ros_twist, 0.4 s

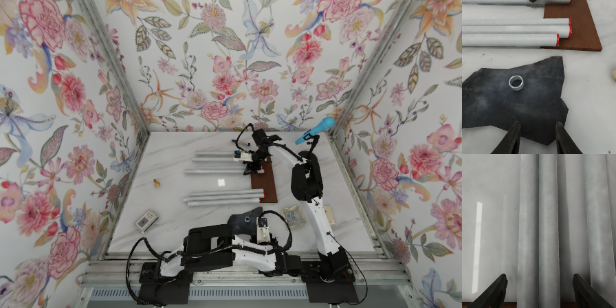R 474 -15 31, 0 52 -85, 100 -2 -1, 69. L 139 -53 39, 81 7 -59, 8 -100 -1, 37. Camera -133 63 887, 63 0 -77, -1 -100 0

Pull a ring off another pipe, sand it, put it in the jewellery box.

right_twist: {linear: {x: 0.005, y: -0.039, z: 0.094}, angular: {x: 0.00, y: -0.01, z: 0.00}}
right_gripper: {position: 0.069}
left_twist: {linear: {x: 0.000, y: 0.000, z: 0.000}, angular: {x: 0.00, y: 0.00, z: 0.00}}
left_gripper: {position: 0.037}
